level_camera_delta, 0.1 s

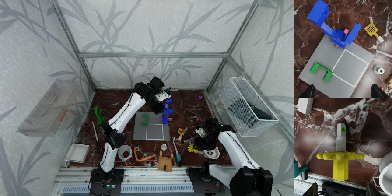R 339 804 253, -22 97 -5, 97 22 5, 64. L 72 621 441, 38 90 23, 51 1 -86, 70. Camera 894, 0 77 64, 100 0 0

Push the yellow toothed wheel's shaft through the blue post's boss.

R497503503500500500501 L500503500500500501501
